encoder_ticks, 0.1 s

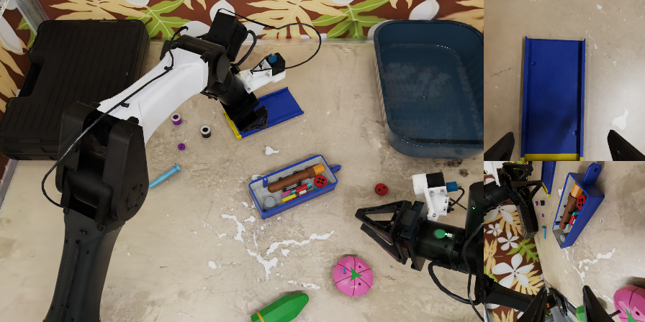R joints 9 49 19 -10 -42 60, 221 -152 120, 43 75 -50, -25 -43 -87, 36. L joints -23 139 121 -49 17 35, 499 43 53, 21 -40 -89, -88 -47 1, 92. Camera 18 24 703, 47 5 -88, 3 -100 -4
2155,2610,2266,1934,1572,2732,36,1789,3634,3427,1490,2243,2451,92

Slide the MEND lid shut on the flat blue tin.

2155,2610,2266,1934,1572,2732,35,1795,3657,3454,1503,2267,2473,92
